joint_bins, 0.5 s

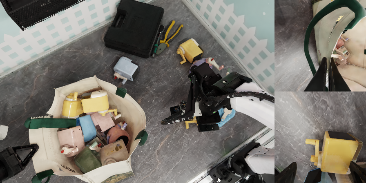R joints 2 80 46 -55 -6 -65, 210 -279 62, 0 11 -99, 92 -39 -4, 94. L joints 5 100 81 -59 52 8, 367 209 187, 21 -76 -62, -22 -65 73, 4. Camera 160 1 820, 29 -18 -94, -53 -85 0

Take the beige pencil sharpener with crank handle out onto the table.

130 117 192 58 113 127 255 128 128 128 128 128 128 0
